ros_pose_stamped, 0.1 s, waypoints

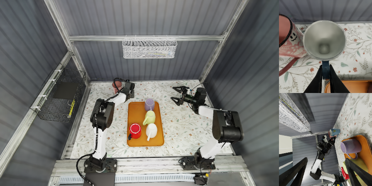R 427 -197 206, 56 82 -12, -19 -2 -98, 91. L 539 145 81, 69 0 -73, -1 -100 0, 14. Camera -124 61 901, 63 -1 -78, -2 -100 -1
right_pose: {position: {x: 0.4271, y: -0.1967, z: 0.2063}, orientation: {x: -0.698, y: 0.274, z: -0.149, w: 0.645}}
right_gripper: {position: 0.0908}
left_pose: {position: {x: 0.5386, y: 0.1454, z: 0.0809}, orientation: {x: -0.929, y: 0.004, z: -0.369, w: 0.000}}
left_gripper: {position: 0.0136}

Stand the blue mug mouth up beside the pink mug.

right_pose: {position: {x: 0.4277, y: -0.1968, z: 0.2069}, orientation: {x: -0.696, y: 0.274, z: -0.152, w: 0.646}}
left_pose: {position: {x: 0.5419, y: 0.1454, z: 0.0748}, orientation: {x: -0.929, y: -0.004, z: -0.369, w: -0.007}}
left_gripper: {position: 0.0000}
